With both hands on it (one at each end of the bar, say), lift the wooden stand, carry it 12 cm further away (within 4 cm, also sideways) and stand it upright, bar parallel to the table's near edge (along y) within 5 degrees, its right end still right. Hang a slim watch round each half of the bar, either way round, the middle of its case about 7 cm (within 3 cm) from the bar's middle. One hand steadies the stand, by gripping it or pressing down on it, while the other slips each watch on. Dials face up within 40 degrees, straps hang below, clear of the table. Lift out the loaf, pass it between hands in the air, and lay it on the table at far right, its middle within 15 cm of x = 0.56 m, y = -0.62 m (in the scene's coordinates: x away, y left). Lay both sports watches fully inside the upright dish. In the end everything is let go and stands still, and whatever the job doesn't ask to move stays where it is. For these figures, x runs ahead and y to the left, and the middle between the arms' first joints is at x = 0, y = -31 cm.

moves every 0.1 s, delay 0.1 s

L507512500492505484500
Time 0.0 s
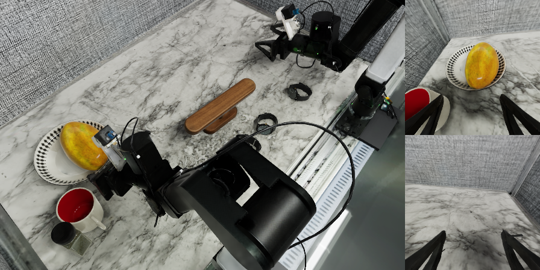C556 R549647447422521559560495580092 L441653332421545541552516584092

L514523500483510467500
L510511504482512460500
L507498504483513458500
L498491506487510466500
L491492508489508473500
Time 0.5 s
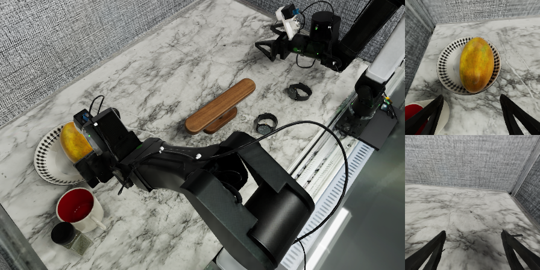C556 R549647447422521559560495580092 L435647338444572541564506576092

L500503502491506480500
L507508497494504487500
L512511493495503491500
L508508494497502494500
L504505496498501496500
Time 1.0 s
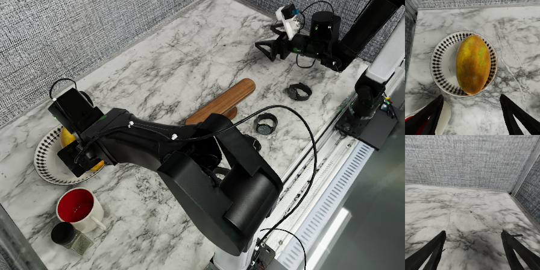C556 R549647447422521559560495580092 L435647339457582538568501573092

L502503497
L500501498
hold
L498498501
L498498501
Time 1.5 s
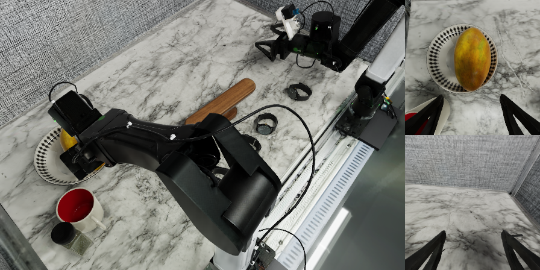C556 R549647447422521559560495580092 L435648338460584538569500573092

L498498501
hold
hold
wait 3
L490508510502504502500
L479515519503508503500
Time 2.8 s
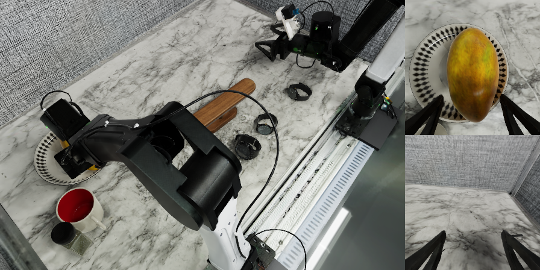C556 R549647447422521559560495580092 L427659344463584540573499568092

L492509511501501502500
L496504509
L498500507
L499498506
L500498506
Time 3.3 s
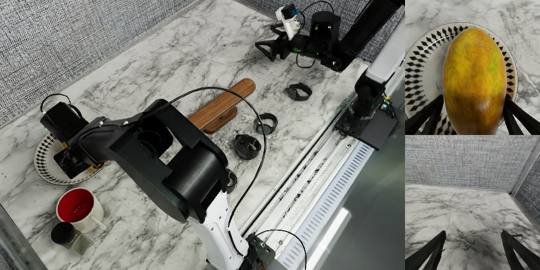C556 R549647447422521559560495580092 L425663345463584541573499568092

L500498505
L500498505
L500499504
L500499503
hold
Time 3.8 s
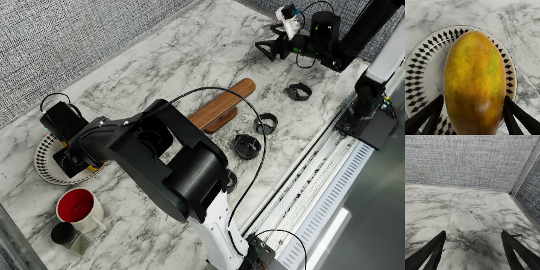C556 R549647447422521559560495580092 L425662346462583541573500568092

hold
hold
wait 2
L500501499500500500495
L500501499500500499495
L500501499500500499490
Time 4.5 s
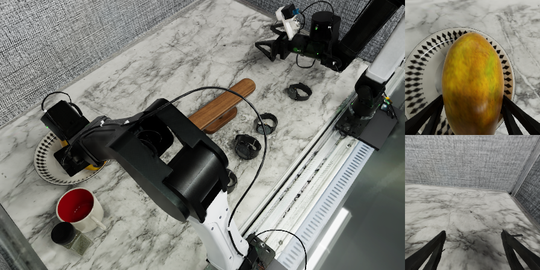C556 R549647447422521559560495580092 L425662347462582542574500568088

L500501500500500500490
L501501500500500500490
L501500500500500500490
L500500499500500500490
L500500499500500500490
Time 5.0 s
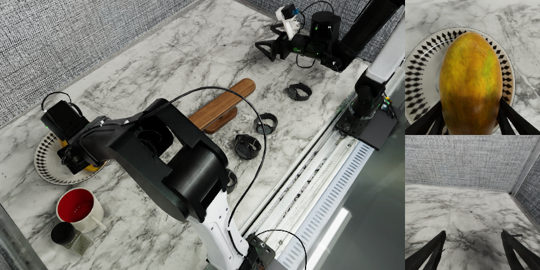C556 R549647447422521559560495580092 L425662347462583542574500568072

L501500499500500500490
L501500500500500500490
L501501500500500500495
L500500500500500500495
R487500475496481498500 L505487497498501497495
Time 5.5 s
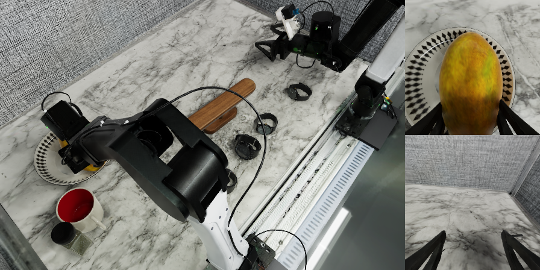C556 R549647447422521559560495580092 L425662347462583542574500568069

R474499450492461495500 L511474495497503495505
R466487438493451496500 L522459504498514496500
R465477438495448499500 L534448513500524498500
R467477440495449499500 L549447522502535500500
R471479440494450498500 L561452529503543500500
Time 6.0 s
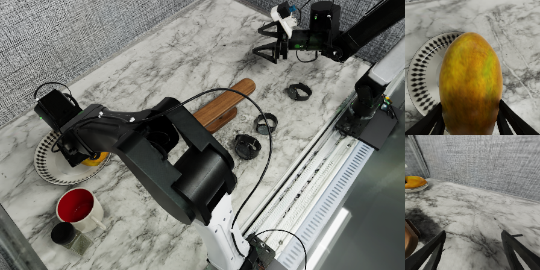C556 R538640431404523516516498599092 L430652349471585545584500555069

R474478440494451498500 L569462530502546499500
R476476440495451498500 L572468528502547498500
R476478440494451498500 L572470526502546497500
R477480442494452497500 L572468524502546497500
R480482453495461498500 L572468524502546497500
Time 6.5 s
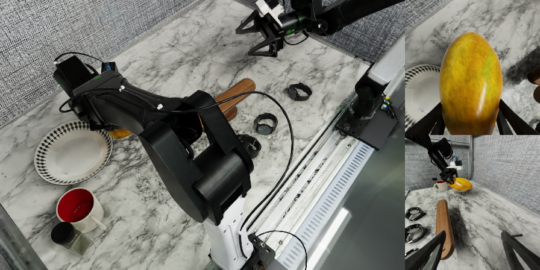C556 R526629415409523466465499594092 L451642362497584554600500507069

R484484462496469499500 L573474522501546496500
R493491476496481499500 L574483520498546494500
R498496487497490499500 L574488517496546493500
R502500492497495499500 L572488516496544493500
R502499494498496499500 L570485515497542493500
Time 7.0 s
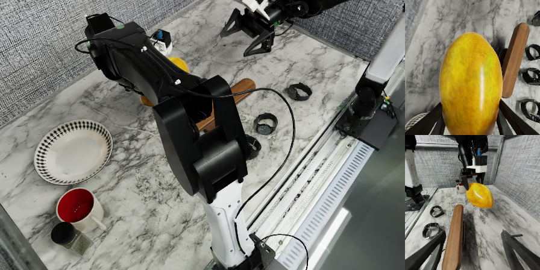C556 R520623406422522442440500580092 L477631379528584547584502446069

R501499495498497499500 L555485514498532494500
R501499495498497499500 L541487513499524495500
R501498495498497499500 L527493502498513494500
R501498495498497499500 L515497493497506494500
R500497496498497500500 L510499489496503493500
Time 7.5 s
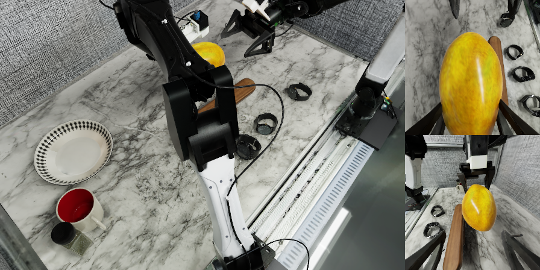C556 R520624406422522441440500580092 L490627388539583539564506423069

R499497497 L509498490496502493500
R500499498 L508498492497501494500
L507498493498501494500
L506498495498500495500
L504499496499500496500
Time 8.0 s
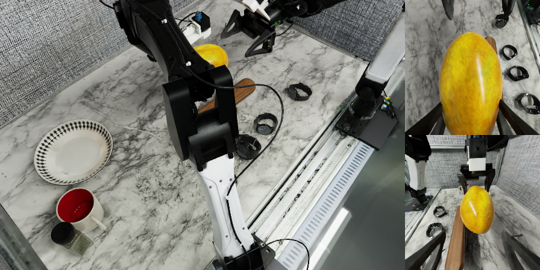C556 R520623405424521439438501578092 L492627386543583536562501422069

L501499498
L500500499
hold
hold
hold
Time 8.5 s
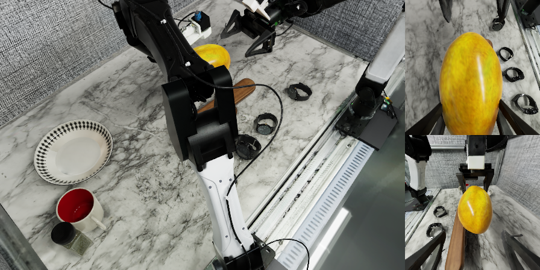C556 R520623405424521439438501578092 L493627385545582536563499422069

hold
R484501496501502501500
R470502492502504502500
R463506486502504501500
R464507487502505501500
R469504491502505501500
R473501493502505502500
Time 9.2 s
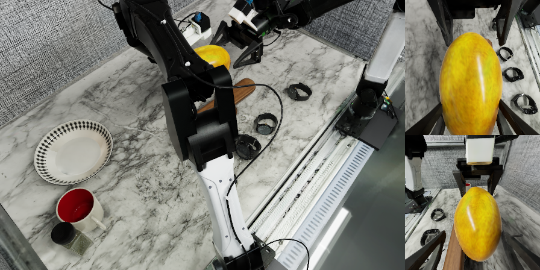C556 R511627396426522437436503577092 L493627385545582535563499422069

R478499496502505502500
R483499497502504502500
R489498501502504502495
R493498503501503502495
R495497504501503501490
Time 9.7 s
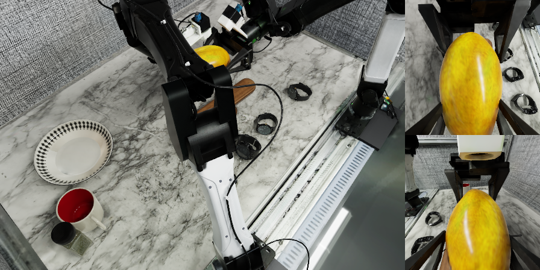C556 R506628393425522438437503577089 L493627385545582535563498422069

R496498503501502501490
R496498503501502501490
R497498502501502501490
R497498502501501501490
R498498502501501501490
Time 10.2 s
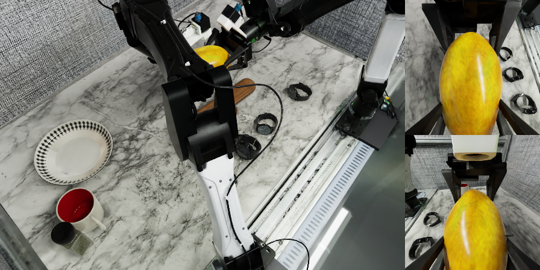C556 R505628394424523439438502578073 L493627385546582535563498422068

R498498502501501501490
R498498502501501501495
R498498502501501501495
R498498502501501501495
R498498501501501501505
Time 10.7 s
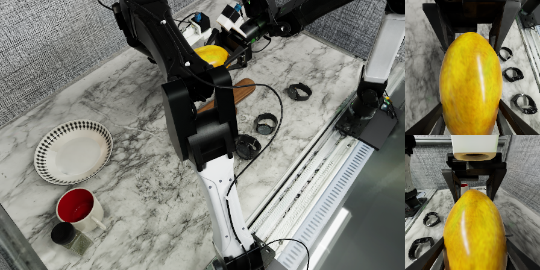C556 R505628394424523439438502578072 L493627385545582535563499422068

R499498501
R499498501
R499498500
hold
R500498500
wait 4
L500499499499500500524
L500499499499500500524
L501499500500500500515
R502502499
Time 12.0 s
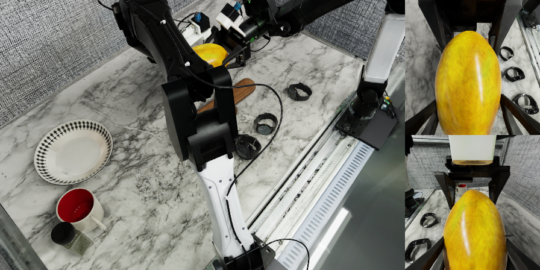C556 R504627395423522441439499579072 L492627385545582535563499422091

R503503498
R503503498
R519501507498497498500 L491485495499494501500
R534499515498496498500 L482472490498488502500
R537502538499500499500 L488468486498471504495
R533506556500505500500 L497472481499456505495
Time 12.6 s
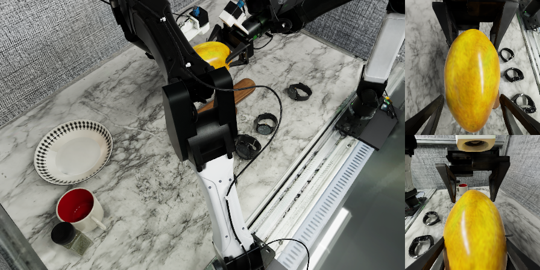C556 R508627398423522440439500579072 L491623385541583538567500426091

R522516567499508500500 L515490472497448505490
R513522571499509499500 L523499477500446507493
R505527574498509499500 L524516481500445506490
R502530575498510499500 L518528482499442506494
R501529574498510499500 L515534483498441506491
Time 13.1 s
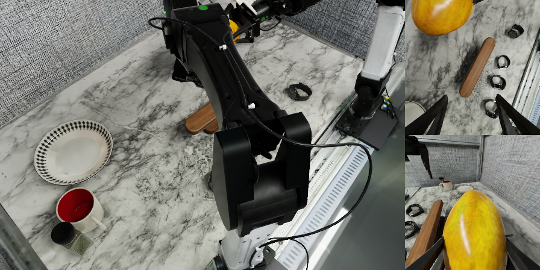C556 R513631429414522455453499588072 L505622368513589545596501471077

R500529574498510500500 L514533482499440507494
R499528575498510500500 L515532480501441507491
R499530576498511500500 L516532477501441508493
R499532576498511500500 L516533475501442508490
R499535575497512500500 L517535474499443509494
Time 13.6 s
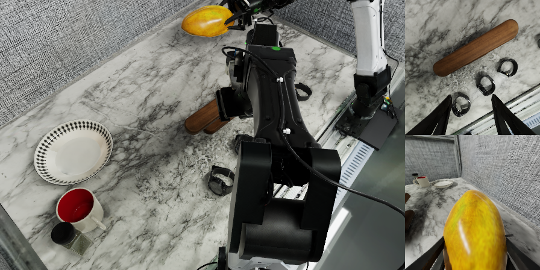C556 R511643465407522471471500596072 L522636357480592534593507536061

R499538575497513499500 L517541472496447510492
R499541575497514499500 L518542471494451510494
R500543563498512499500 L513529480496462510494
R501544551498510499500 L508517488498472509500
R503538528498506499500 L499508494500484507500
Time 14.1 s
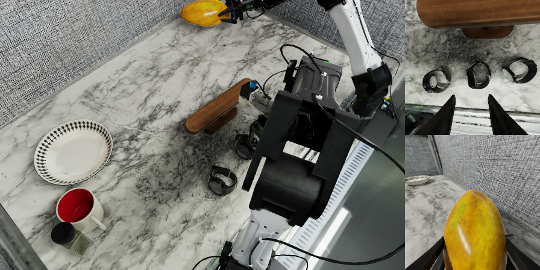C556 R509656492403521486486500599072 L535651349463592512565516574051

R503531514498503499500 L493503496499492507500
R504520504 L490502496499497507500
R503512504 L490502497498499507500
R503509503 L490502498498500507500
R503510503 L490502498498500507500
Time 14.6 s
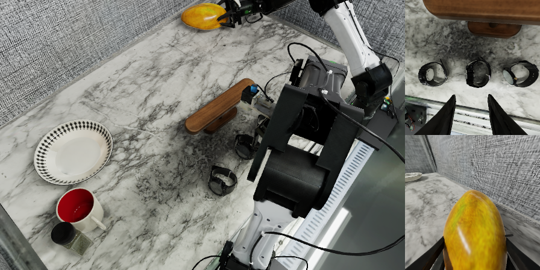C556 R509662495403521488488501599072 L536651349462592511560515578051

R503511503 L490502497498500507500
R503511503 L492502497498500506500
R503510502 L494502498498500504500
R503509501 L496501498
R503505501 L498501499
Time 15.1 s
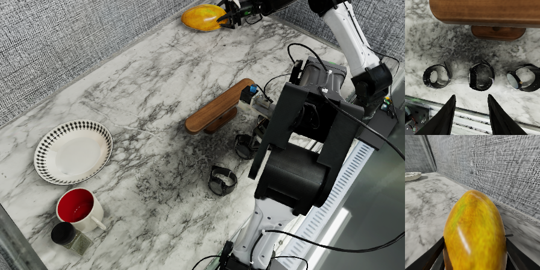C556 R509663495403522488488501599072 L534652349457590510559520578051

R502502501
hold
hold
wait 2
L499512504501501498500
L497523508502503496500
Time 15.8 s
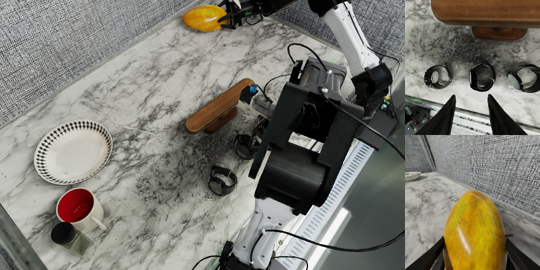C556 R510664496403522488488502599072 L533652349457590509559520578051

R500501499500500500516 L493530508502502497500
R500501499500500500516 L492529507502502497500
R500501499499500500514 L494525508502501497500
R500502499499500499505 L494522507502501497500
R513489499 L496517506501501498500
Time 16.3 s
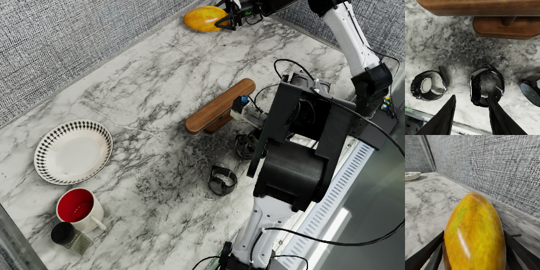C556 R509664496403521488488501599091 L529662349457590509559520578051

R526476498499499499500 L497514504
R538461487500499500500 L499509503
R542440477504499503500 L499506501
R540435454507498503500 L500504501
R535442436507497501500 L500503501
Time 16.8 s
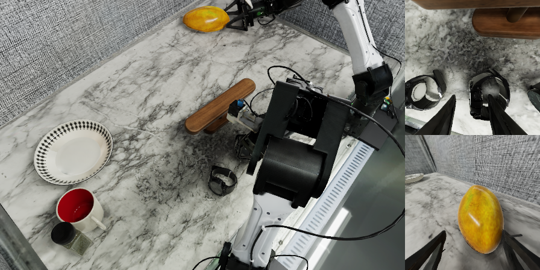C556 R524658490404525491493508599091 L528665349457590509560521577051

R533460419505495492500 L501502502
R534474413504494484500 L501502502
R534479410504491477495 L501502501
R537483406504489472495
R538484406504485471490
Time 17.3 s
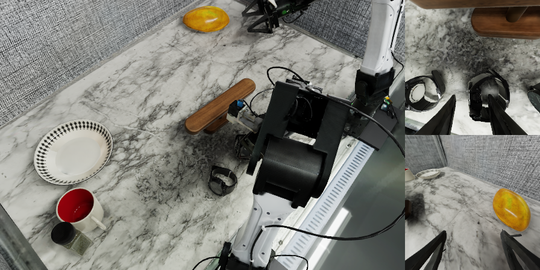C556 R537646462409538487488504599088 L528665349457590510560520577051

R540487405503483470492
R531487423503484476493
R522487440503487483500
R515493463501491489500
R511494479501495494500
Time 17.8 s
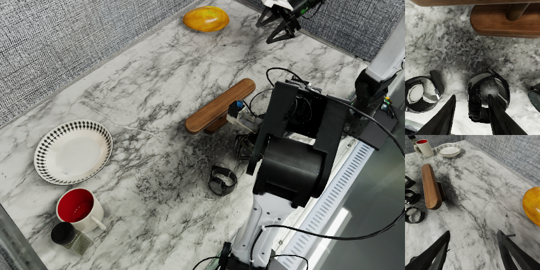C556 R546638434426563476471501596077 L528666349458590510561519577051

R507494489501497497500
R504491492
R503490493
R502489494
R501490495
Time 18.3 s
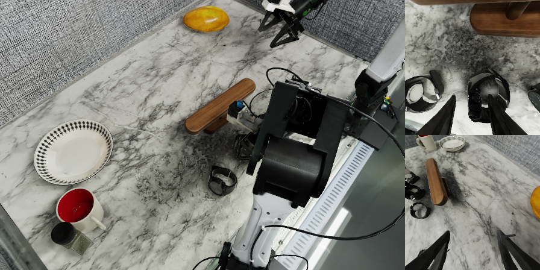C556 R547639433428565475469502595077 L528666349459590510561519577051

R500492496
R500497497
hold
hold
hold
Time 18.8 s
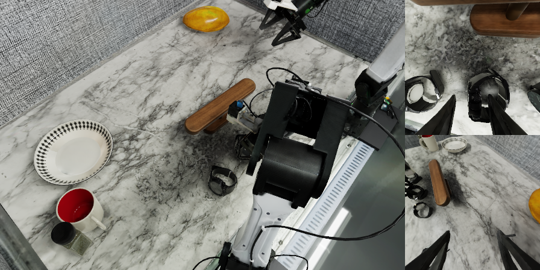C556 R548636432428565475468501595077 L528666349459590510561519577051

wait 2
L499500500499499500494
L499499500499499500494
L500500500499500500488
L501500500499500500488
L501499501500500500488
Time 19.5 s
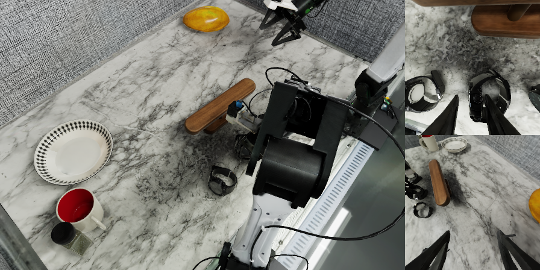C556 R548636432428565475468501595077 L527666349459591509560519577036

L501499501500500500488
L501499502500500500488
L501500502500500500488
L501500501500500500488
L500501500500500500489
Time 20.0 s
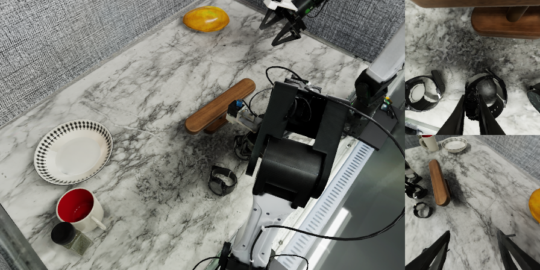C556 R548636432428565475468501595077 L528665349459591509560519577019

L500501500500500500490
L500501500500500500494
L500501500500500500494
L497483495497501501494
L494464489494502502504
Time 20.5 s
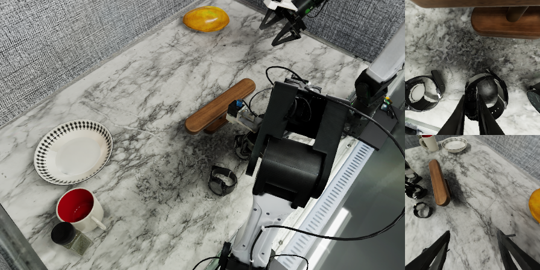C556 R548636432428565475468501595077 L528665349459591509560520577019

L482447487497504501500
L469437485500505499500
L449442484502506498500
L437452488503507497500
L428468493503508498500
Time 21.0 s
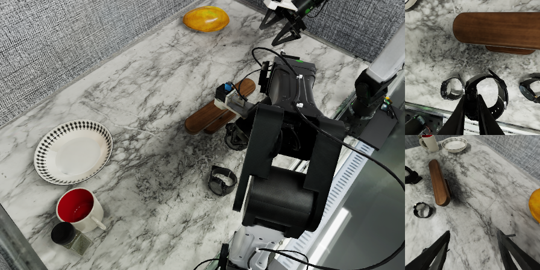C556 R548636432428565475468501595077 L514643346461591513561515578019

L425481495503510498500
L424492500503511499500
L423497506505511499500
L422501512507511499500
L421503515508510500500
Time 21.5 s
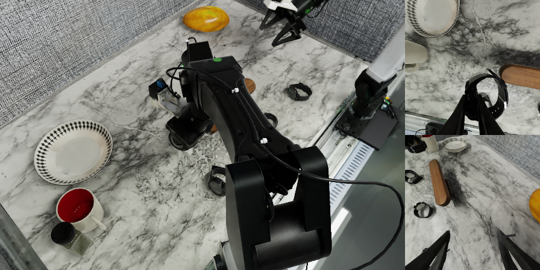C556 R548636432428565475468501595077 L480639340465593514560511579019

L420508519507509500500
L418509524508508501500
L417509528509507502500
L416510528508506504500
L417514530507506504500
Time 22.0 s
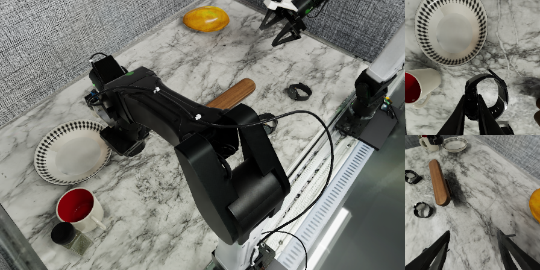C556 R548636432428565475468501595077 L450646340469594514560508580019

L418518531506505505500
L425524534506504505500
L432529537506503505500
L454527530506503505500
L473524522506502505500
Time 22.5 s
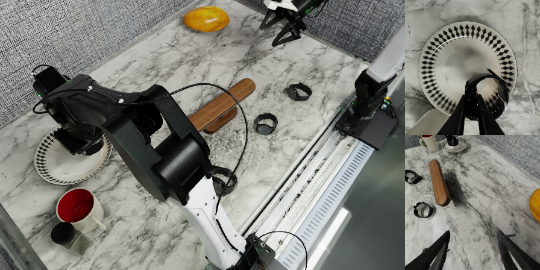C556 R548636432428565475468501595077 L420660349469594515560507579019

L488515512505502504500
L492510509504501503500
L494509507503501503500
L495508506503501502500
L495507506503501502500
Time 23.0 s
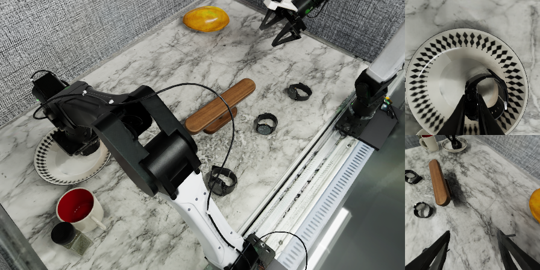C556 R548636432428565475468501595077 L419663350468593516561507579019

L495505507503501502500
L495505507503501502500
L495505506503501502500
L496505505502501502500
L497504504
